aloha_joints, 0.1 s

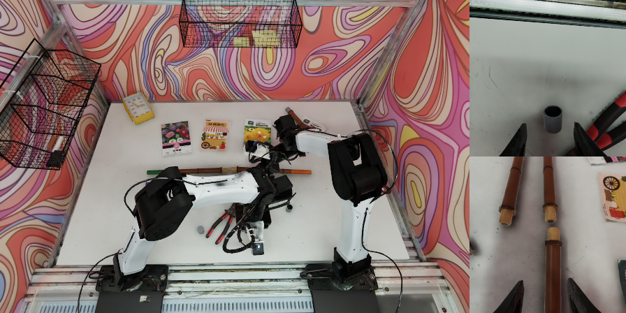R joints 19 118 76 -31 -43 -66, 363 -61 52, -1 71 -70, 100 2 1, 44. L joints -66 120 89 -64 4 110, 142 -41 42, -10 5 -99, -9 99 5, 44. Camera -144 14 854, 57 -1 -82, -1 -100 1
[-1.154, 2.086, 1.560, -1.126, 0.063, 1.915, 0.47, 0.338, 2.058, 1.319, -0.540, -0.748, -1.145, 0.47]

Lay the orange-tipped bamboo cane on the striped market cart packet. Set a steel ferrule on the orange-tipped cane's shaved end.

[-1.136, 2.032, 1.498, -1.062, 0.060, 1.933, 0.47, 0.336, 2.078, 1.340, -0.528, -0.735, -1.134, 0.48]
